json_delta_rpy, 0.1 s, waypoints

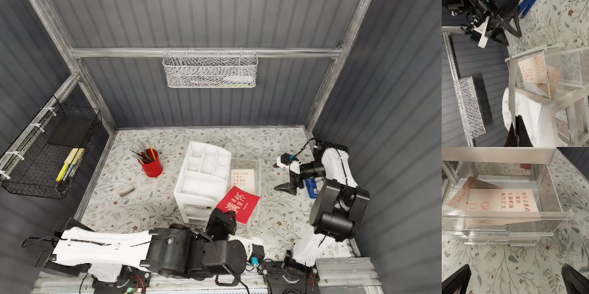R 296 -278 189, 15 82 -55, 99 -16 2, 96. L 98 -87 324, 75 -45 -48, -40 26 -88, 2. Camera -118 -56 886, 63 -1 -77, -2 -100 -1

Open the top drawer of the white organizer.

{"right": {"position": {"x": -5.1, "y": 1.6, "z": 0.0}, "rotation": {"roll": 0.8, "pitch": 1.8, "yaw": 0.1}, "grip": 1.00}, "left": {"position": {"x": 0.2, "y": 0.3, "z": 0.0}, "rotation": {"roll": 0.0, "pitch": 0.1, "yaw": -0.1}, "grip": 0.00}}
